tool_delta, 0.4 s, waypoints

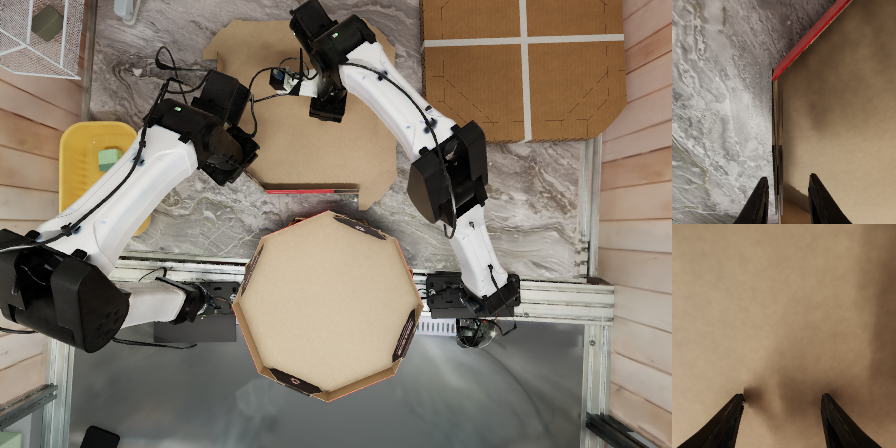R -27 719 275, -17 98 1, 13 1 99, 59. L -198 688 138, 1 100 0, 68 -1 73, 29. Camera 739, 0 100 2, 100 0 0

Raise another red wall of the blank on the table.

R508495420492501537503 L513529470502501501531
